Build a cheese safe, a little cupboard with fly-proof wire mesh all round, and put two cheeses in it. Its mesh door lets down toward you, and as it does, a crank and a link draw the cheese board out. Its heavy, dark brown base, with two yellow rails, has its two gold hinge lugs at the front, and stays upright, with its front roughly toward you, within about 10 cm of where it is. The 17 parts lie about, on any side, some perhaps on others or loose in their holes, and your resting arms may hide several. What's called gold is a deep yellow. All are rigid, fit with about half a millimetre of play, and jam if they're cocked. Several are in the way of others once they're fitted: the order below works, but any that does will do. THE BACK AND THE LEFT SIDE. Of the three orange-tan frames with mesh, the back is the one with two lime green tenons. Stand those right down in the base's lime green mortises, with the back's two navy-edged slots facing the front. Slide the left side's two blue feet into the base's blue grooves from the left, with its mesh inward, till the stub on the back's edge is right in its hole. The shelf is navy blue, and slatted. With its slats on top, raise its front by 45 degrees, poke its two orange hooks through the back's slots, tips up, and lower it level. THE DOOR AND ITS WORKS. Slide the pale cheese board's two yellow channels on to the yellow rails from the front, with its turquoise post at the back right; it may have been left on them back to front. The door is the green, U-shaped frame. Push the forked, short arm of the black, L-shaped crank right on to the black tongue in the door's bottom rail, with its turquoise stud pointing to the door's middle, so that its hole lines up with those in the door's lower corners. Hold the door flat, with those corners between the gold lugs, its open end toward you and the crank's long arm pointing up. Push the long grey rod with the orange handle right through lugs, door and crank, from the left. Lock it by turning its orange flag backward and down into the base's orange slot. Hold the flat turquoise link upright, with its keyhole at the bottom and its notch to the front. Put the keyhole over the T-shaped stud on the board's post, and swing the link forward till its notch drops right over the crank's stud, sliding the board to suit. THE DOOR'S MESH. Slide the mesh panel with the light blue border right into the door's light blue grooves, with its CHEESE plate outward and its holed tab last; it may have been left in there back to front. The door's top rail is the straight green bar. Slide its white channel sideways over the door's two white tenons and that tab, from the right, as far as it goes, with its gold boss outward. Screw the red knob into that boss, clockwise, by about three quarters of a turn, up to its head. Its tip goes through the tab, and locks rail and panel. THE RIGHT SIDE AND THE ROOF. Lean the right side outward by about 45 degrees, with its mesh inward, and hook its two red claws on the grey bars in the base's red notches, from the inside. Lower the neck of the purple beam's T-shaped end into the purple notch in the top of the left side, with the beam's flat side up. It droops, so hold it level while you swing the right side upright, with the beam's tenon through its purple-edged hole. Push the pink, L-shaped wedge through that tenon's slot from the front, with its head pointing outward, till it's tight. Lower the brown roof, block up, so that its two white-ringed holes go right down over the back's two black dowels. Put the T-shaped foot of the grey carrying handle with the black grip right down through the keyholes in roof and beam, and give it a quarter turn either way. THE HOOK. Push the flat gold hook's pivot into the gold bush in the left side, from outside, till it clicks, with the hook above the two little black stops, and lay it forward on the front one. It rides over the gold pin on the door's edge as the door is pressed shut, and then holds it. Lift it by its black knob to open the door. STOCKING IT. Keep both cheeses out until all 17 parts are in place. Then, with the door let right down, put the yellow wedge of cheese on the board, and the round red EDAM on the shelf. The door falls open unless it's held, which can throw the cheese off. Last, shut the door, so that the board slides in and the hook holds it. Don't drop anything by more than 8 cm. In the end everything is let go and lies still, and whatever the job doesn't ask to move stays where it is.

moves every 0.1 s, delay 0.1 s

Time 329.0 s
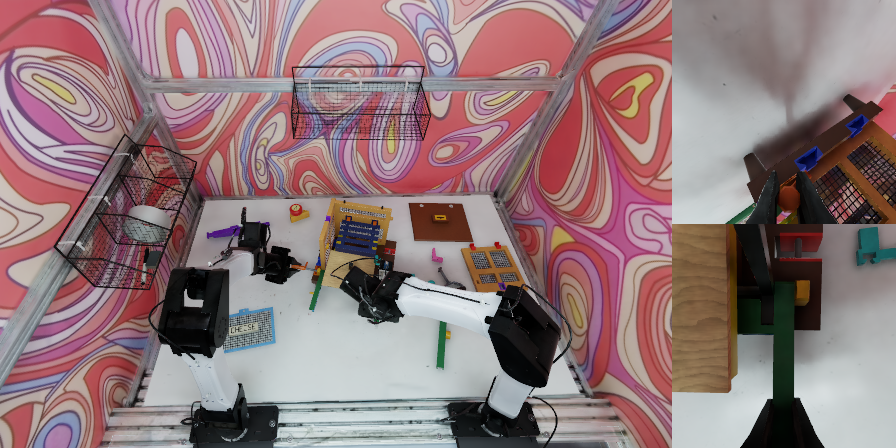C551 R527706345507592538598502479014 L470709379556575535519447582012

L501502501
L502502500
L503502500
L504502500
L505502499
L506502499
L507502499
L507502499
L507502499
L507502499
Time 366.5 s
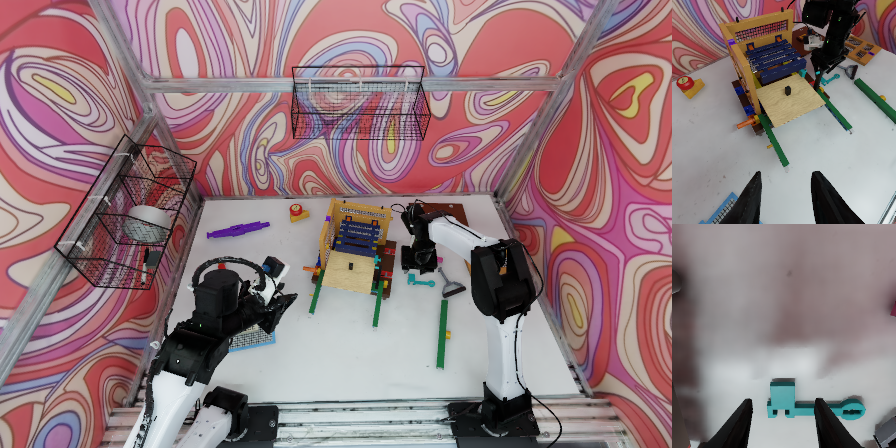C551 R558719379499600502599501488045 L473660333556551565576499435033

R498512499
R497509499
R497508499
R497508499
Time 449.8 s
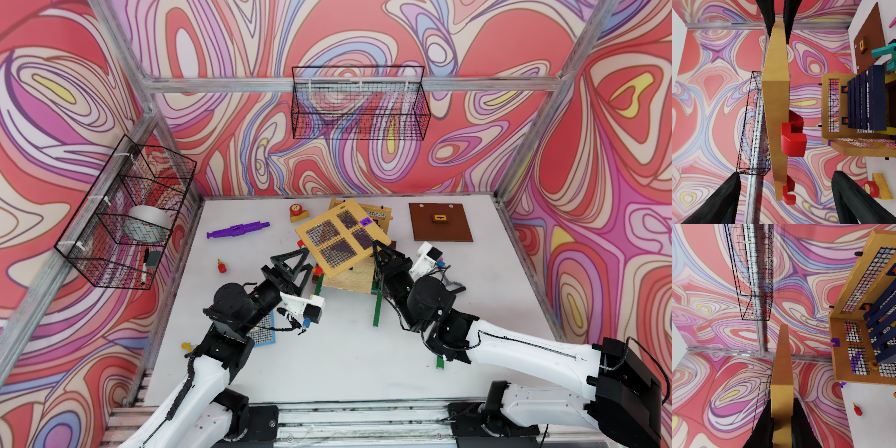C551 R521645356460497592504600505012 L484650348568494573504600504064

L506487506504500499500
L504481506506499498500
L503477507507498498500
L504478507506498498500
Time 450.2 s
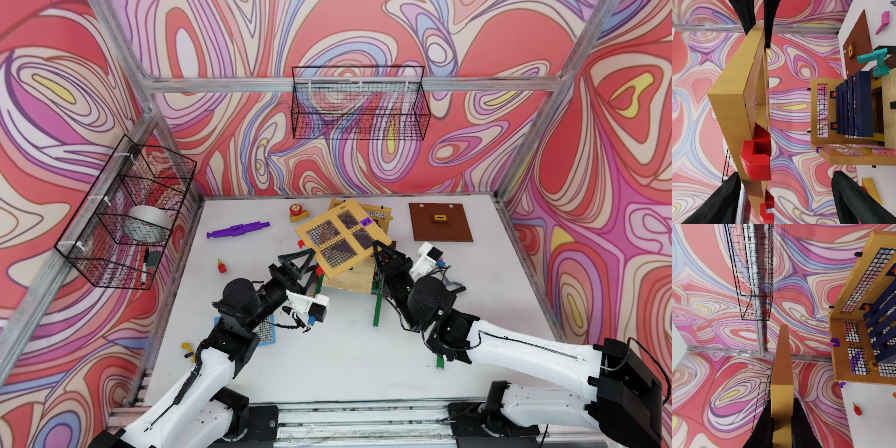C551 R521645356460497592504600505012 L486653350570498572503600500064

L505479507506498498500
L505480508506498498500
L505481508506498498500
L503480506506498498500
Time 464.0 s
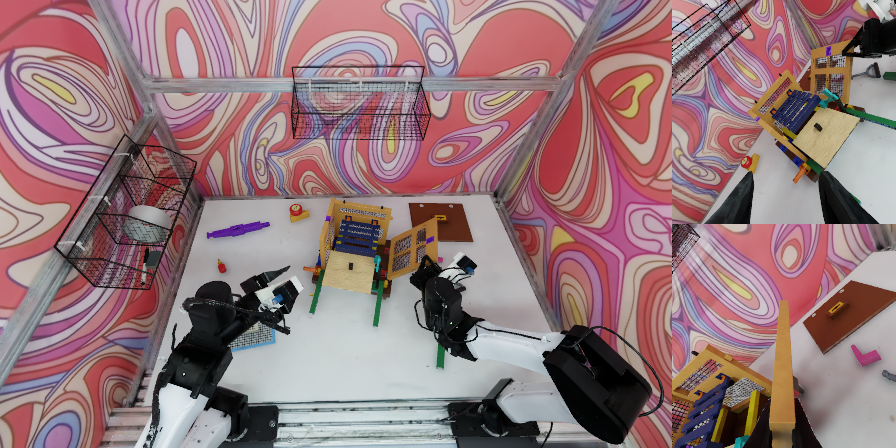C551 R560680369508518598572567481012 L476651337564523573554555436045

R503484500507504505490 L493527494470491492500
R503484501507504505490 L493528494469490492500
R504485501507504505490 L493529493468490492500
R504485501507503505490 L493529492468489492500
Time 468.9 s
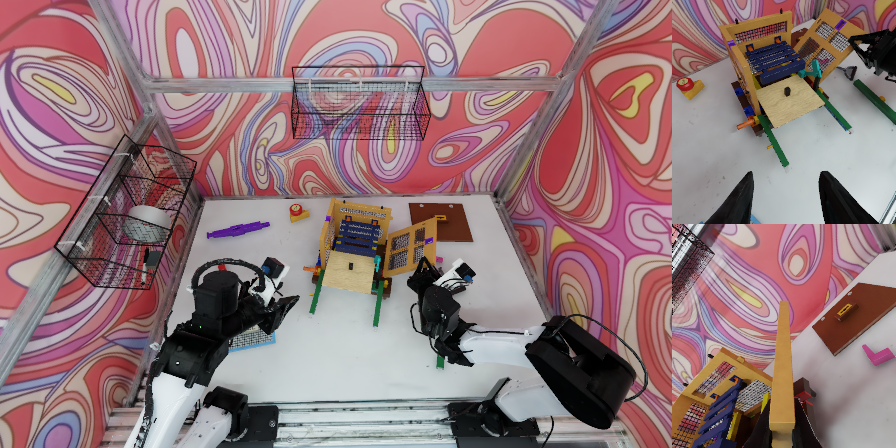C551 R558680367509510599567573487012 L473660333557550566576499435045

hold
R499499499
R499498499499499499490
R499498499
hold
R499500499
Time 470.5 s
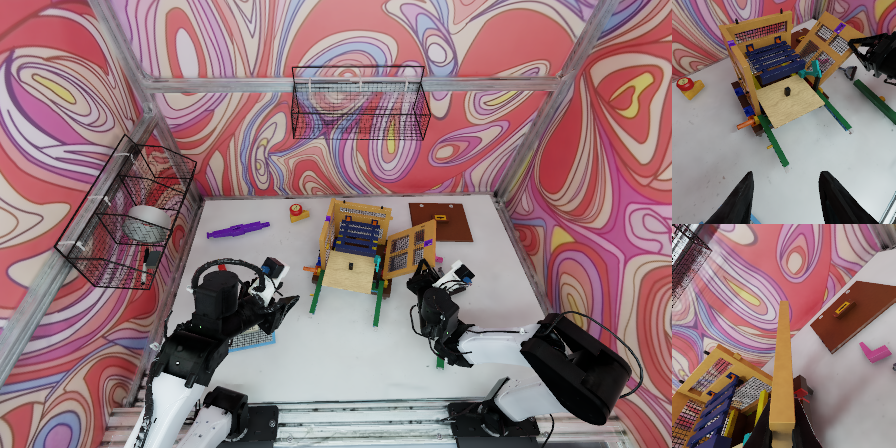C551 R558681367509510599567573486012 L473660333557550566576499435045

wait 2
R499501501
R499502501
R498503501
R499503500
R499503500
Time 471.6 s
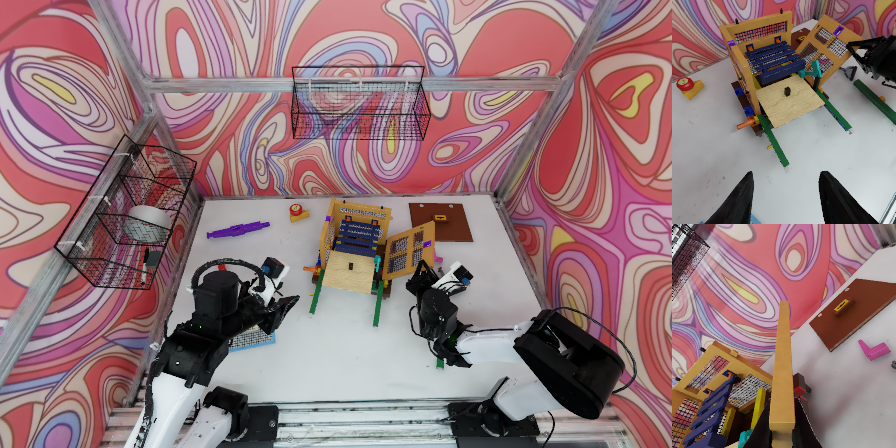C551 R558683367509511599568572486012 L473660333557550566576499435045

R500502500
hold
hold
hold
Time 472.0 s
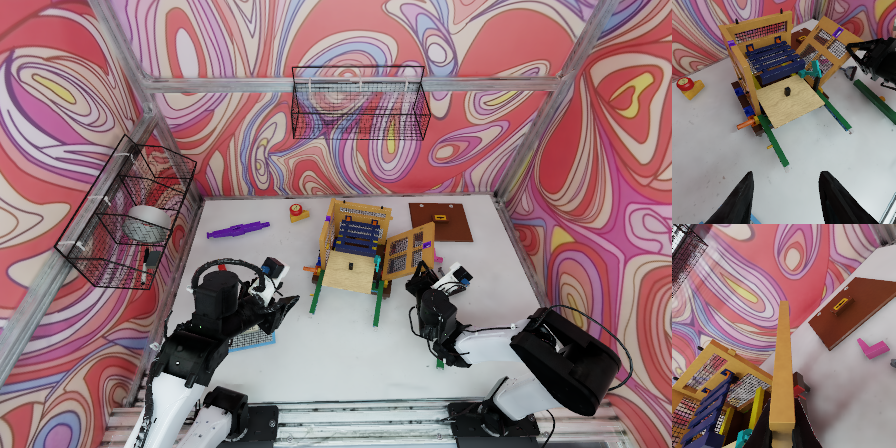C551 R558684367509511599568572486012 L473660333557550566576499435045

hold
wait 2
R501502501
R502504501
R503504500
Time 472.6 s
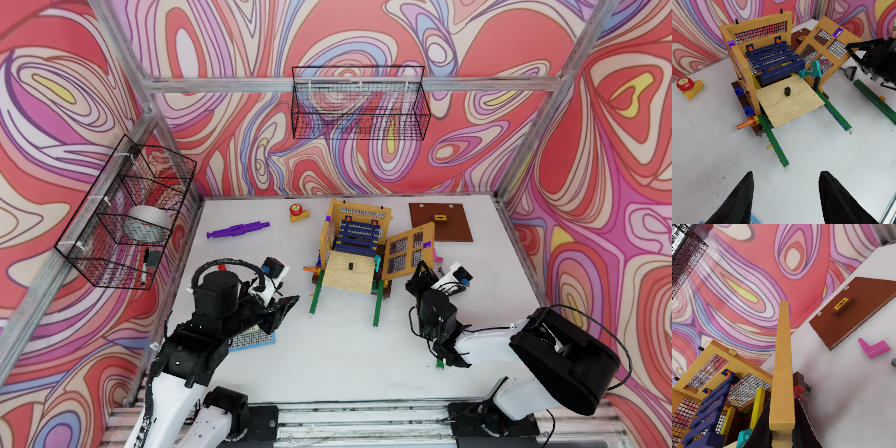C551 R558684367508511599567573487012 L473660333557550566576499435045

R503504500
R504504499
R504505500
R503504500
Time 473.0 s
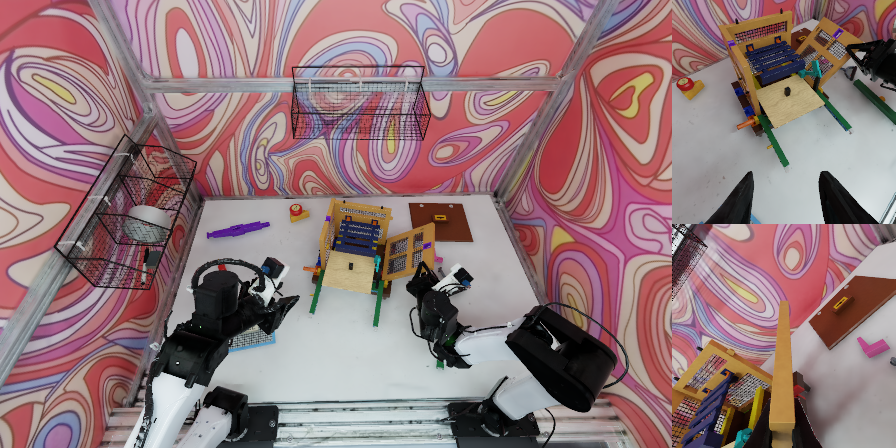C551 R558685367508510599566574487012 L473660333557550566576499435045

R502504500
R502503500
R502503500
R502503500
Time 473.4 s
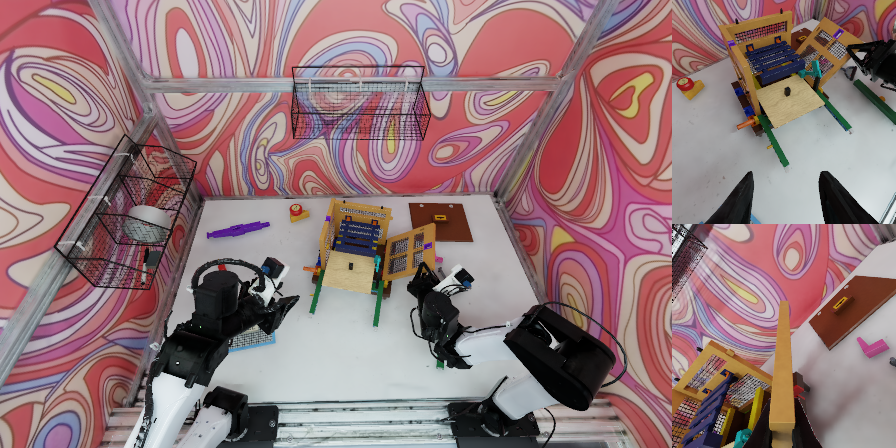C551 R559685367508510599566574488012 L473660333557550566576499435045

R502503500
R501503500
R501503500
R501503500
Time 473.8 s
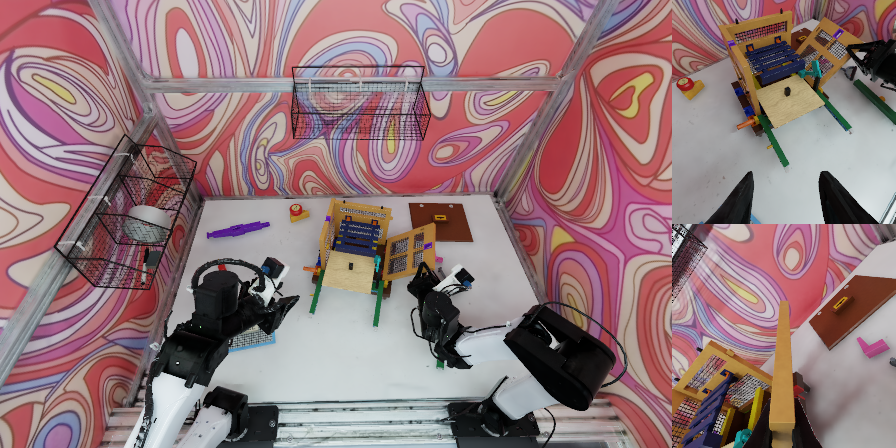C551 R559685367508510599566574488012 L473660333557550566576499435045

R501503500
R501503500
R501503500
R501503500
R501503500
R501503500
R501503500
R501503500
R502504499
R503505499498501498490
R504506499
R504507499
R504507499498501498490
R504507498498501498490
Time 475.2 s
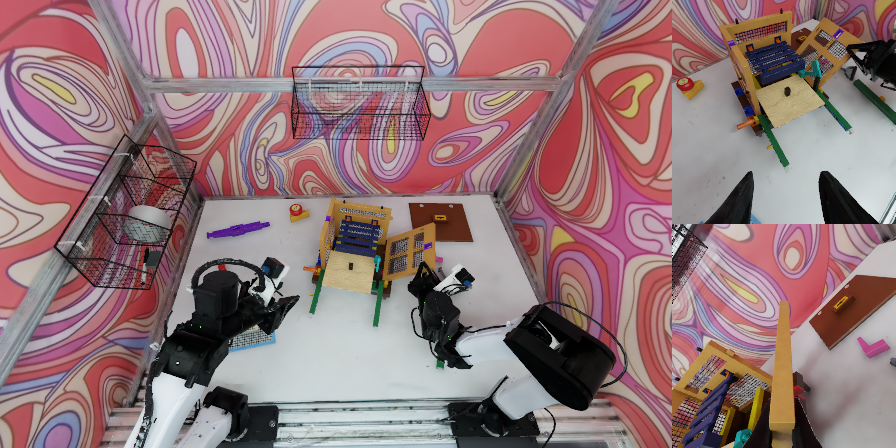C551 R559685367507510599566574488012 L473660333557550566576499435045

R504506499498501498490
R504506499498502498490
R503506499498502498490
R503506499498502498490
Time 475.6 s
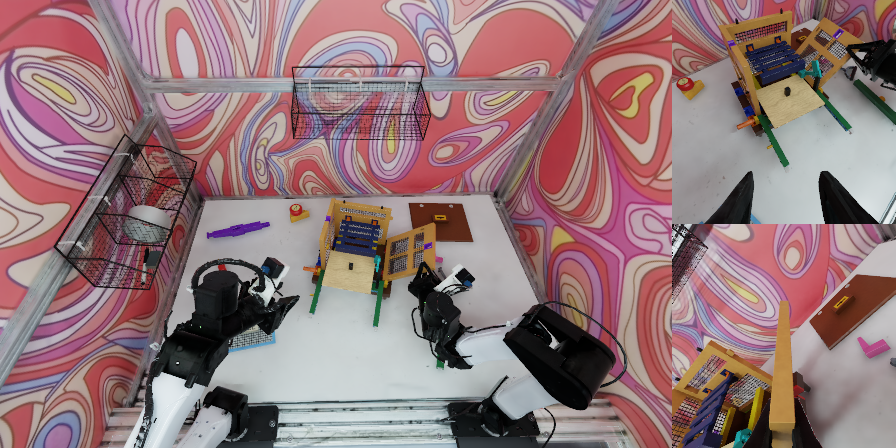C551 R559685367507510599566575488012 L473660333557550566576499435045

R503506499498502498490
R503506499498502498490
R504507498498502497490
R505508498498502497490
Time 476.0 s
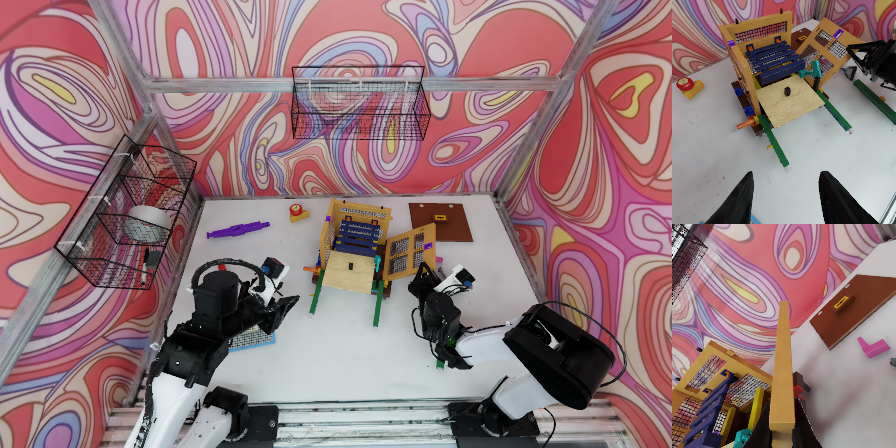C551 R559685367507509599565575488012 L473660333557550566576499435045

R506509498497502497490
R507510498497502497490
R507510498497502497490
R506509499497502497490
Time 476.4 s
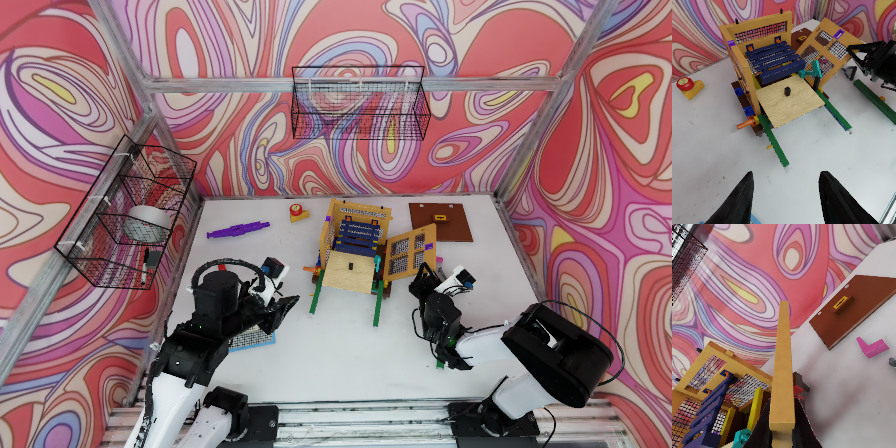C551 R560686367507509599565575488012 L473660333557550566576499435045

R504507499497501497490
R504507499497501497490
R504507499497501497490
R504507499497501497490
R504507499497501497490
R504507499497501497490
R497501500496501490490
R490495501495501485490
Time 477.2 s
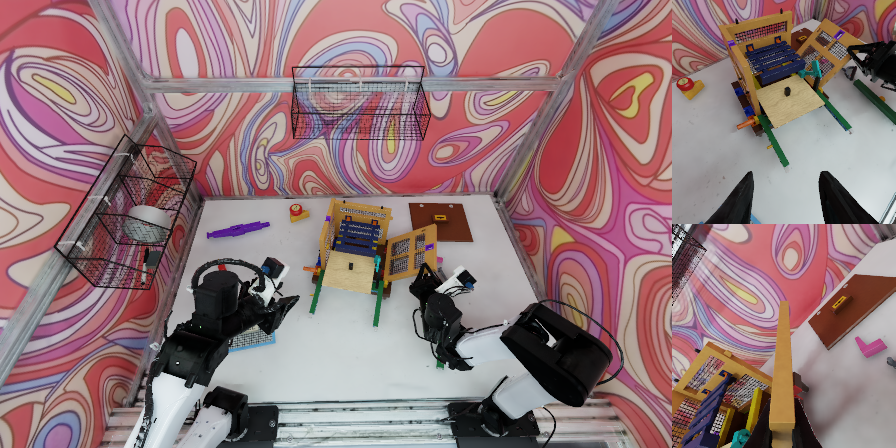C551 R560686367507509599565575488012 L473660333557550566576499435045

R484490502494501479490
R480488503494501476490
R478487504494501475490
R476487505494501476490
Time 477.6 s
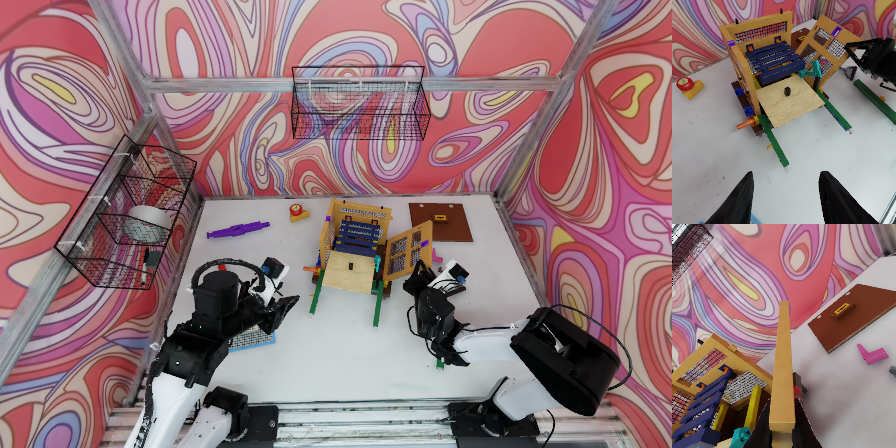C551 R556683368509511599576564486012 L473660333557550566576499435045

R476488505494501478490
R478491504494500480490
R481494503495500484490
R487497501497500489490
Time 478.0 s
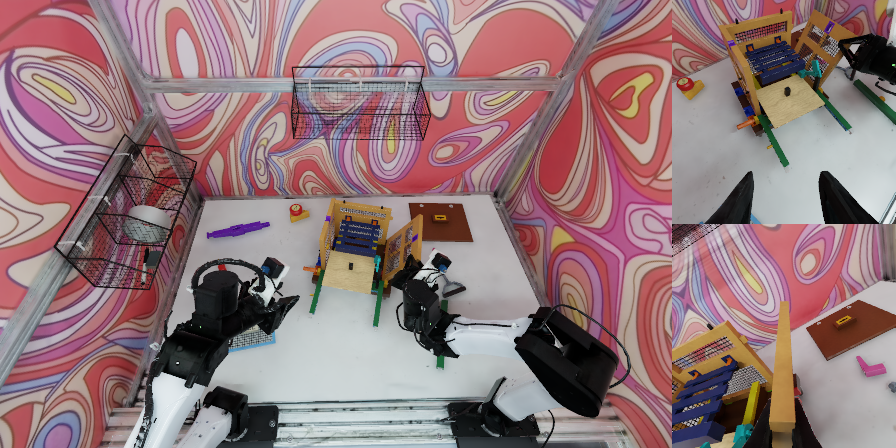C551 R549679369513514598588544482012 L473660333557550566576499435045

R488498501497500491490
R488497501498500492490
R487496501498500491490
R487496501498500492490
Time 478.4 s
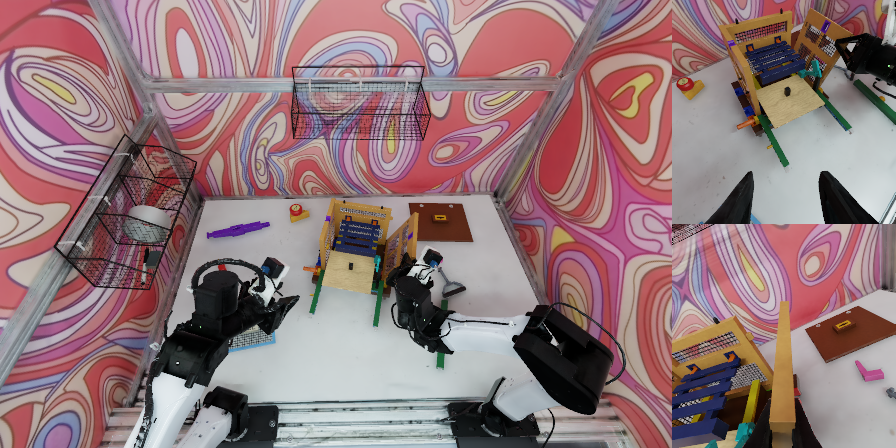C551 R547678370514515598590538482012 L473660333557550566576499435045

R487496501498500492490
R487495501498499493490
R490496500499499495490
R492497500499499497490
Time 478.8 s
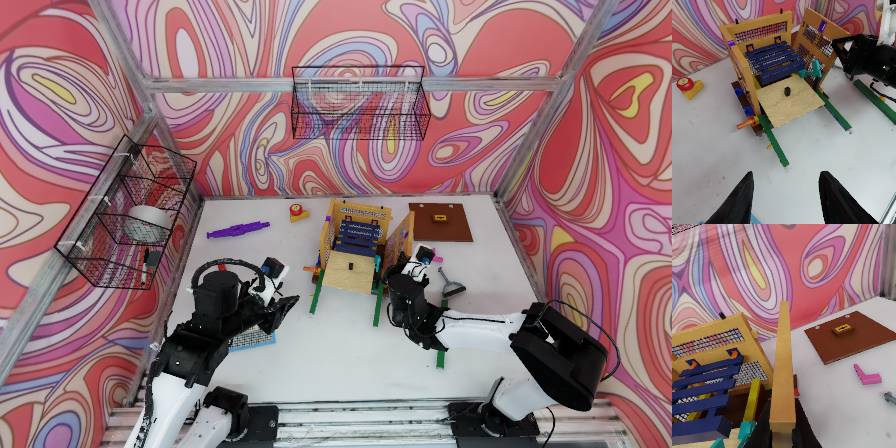C551 R544677370515515598593532481012 L473660333557550566576499435045

R493497500
R493497500
R493497500
R493497499
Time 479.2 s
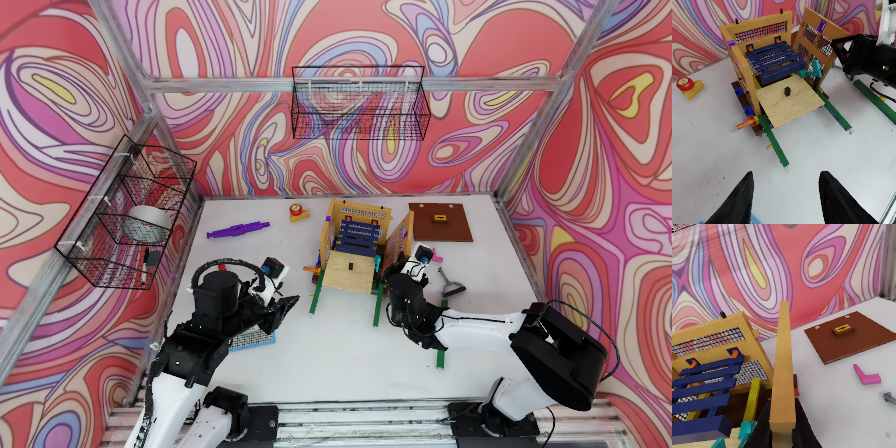C551 R544677370515516598593531481012 L473660333557550566576499435045

R494498499
R496498499
R497498500
R498498500
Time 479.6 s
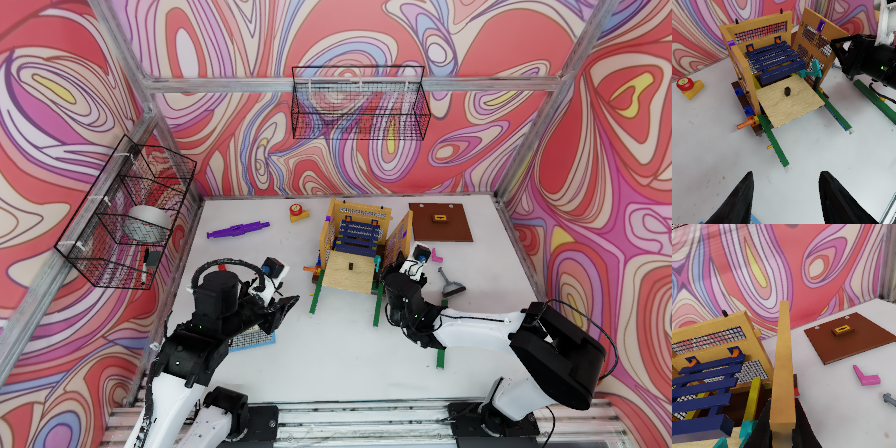C551 R543677371516516597594529480012 L473660333557550566576499435045

R498498500
R499498500
hold
L491504512498495501524
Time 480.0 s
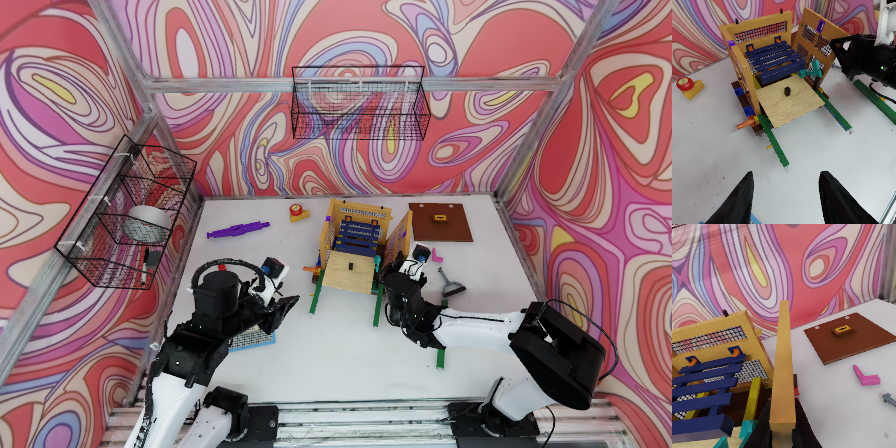C551 R543677371516516597594529480012 L473660333557550566576499435045

L482507524496491501524
L476510532494488502513
L477509535495489502500
L479503536498490501500
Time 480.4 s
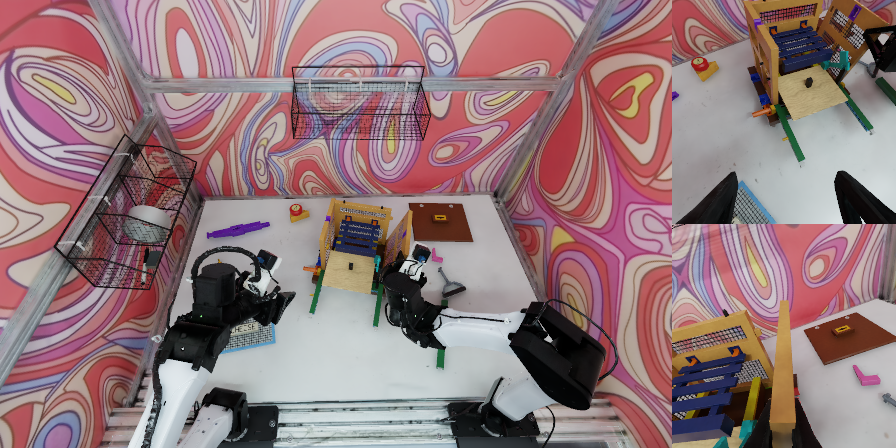C551 R543677371516516597594529480012 L465667341546559567584494446068

L480499536501491501500
L479499537502491501500
L478501539502490502500
L478500538502490502500
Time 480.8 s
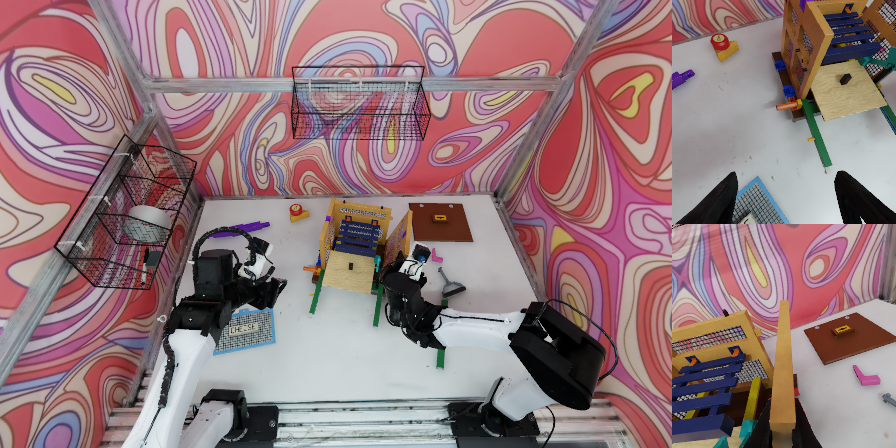C551 R543677371516516597594529480012 L458672350538564567590492457068

L477500540502489503500
L475501541501487503500
L475503540501487502500
L474504540501486502500
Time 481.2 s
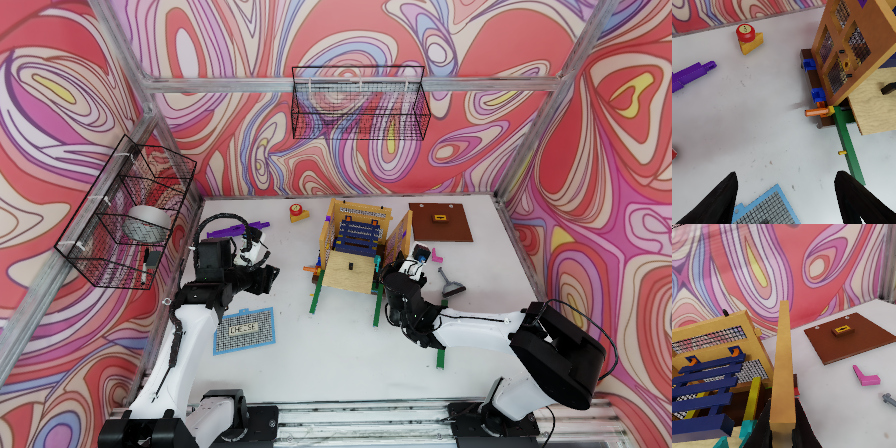C551 R543677371516516597594528480012 L452676359530567568594492466068

L473505541501486502500
L474505541501487502500
L473505542501486502500
L473507541500486502500
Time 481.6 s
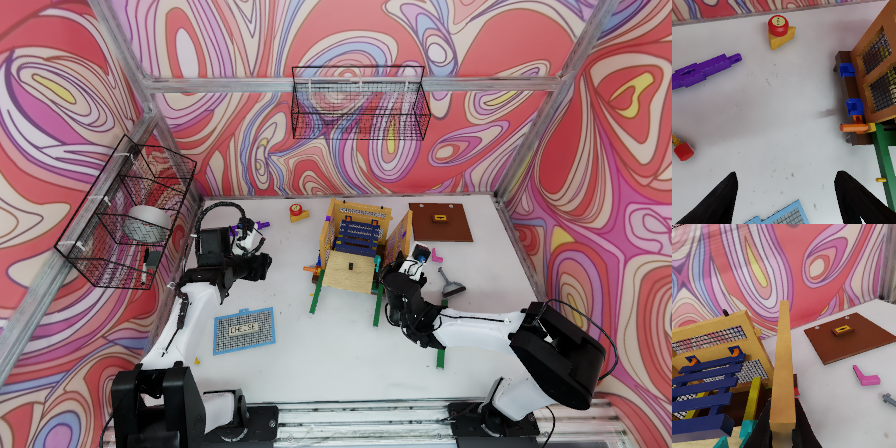C551 R543677371515516597594528480012 L445682370521571567597493478068

L474507540500486503500
L473509540500486503500
L473510540500486503500
L472511539500486502500
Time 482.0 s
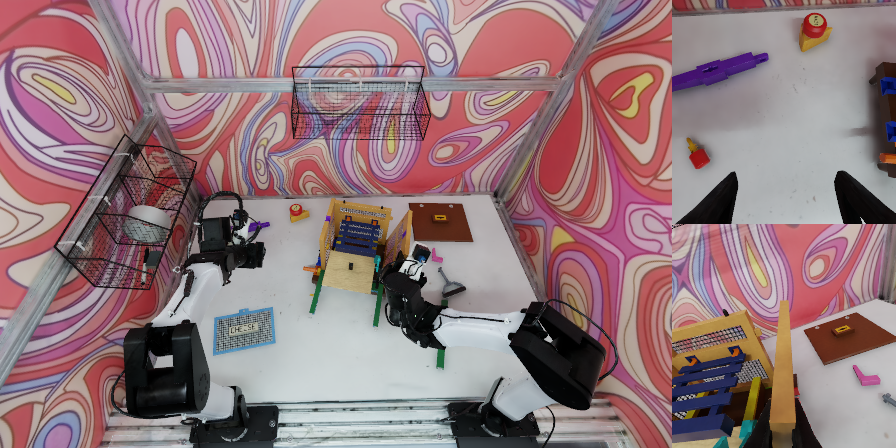C551 R543677371515516597594528480012 L438688380511574566599494490068

L472512538499486502500
L472514538499485502500
L473514537499486503500
L473516537498486503500
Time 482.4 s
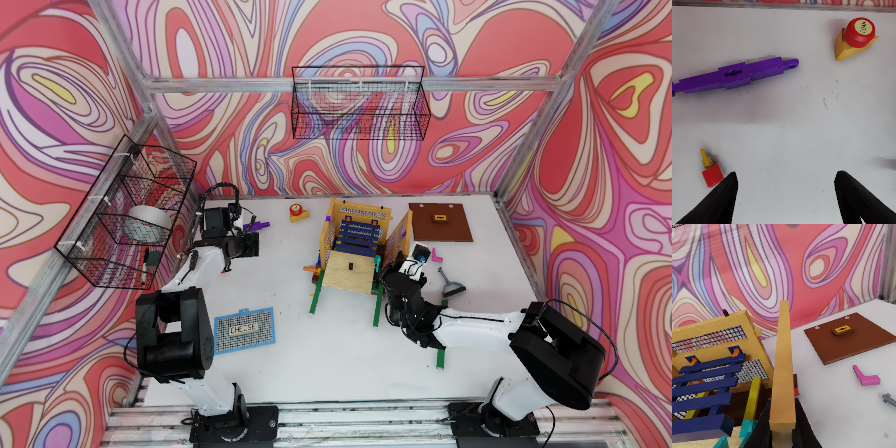C551 R543677371515516597594528480012 L430695392501577564600495504068

L473517535498486503500
L474517533498486502500
L480513523499489502500
L483511519499491502500
